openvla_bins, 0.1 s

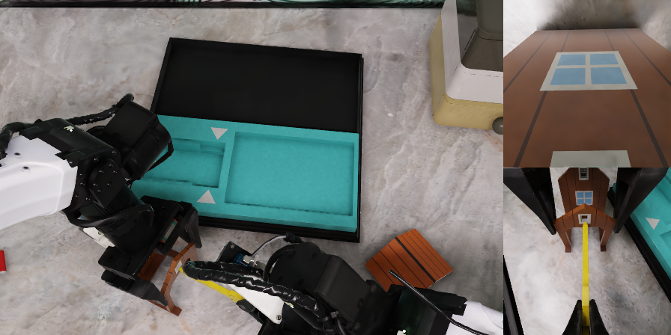R -4 164 646, -62 7 78, 46 -77 44, 6. L -96 132 684, 42 62 66, 45 -77 44, 79. Camera 731, -1 -50 -87

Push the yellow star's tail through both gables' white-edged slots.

127 127 126 129 126 128 0 128 128 128 128 128 128 104
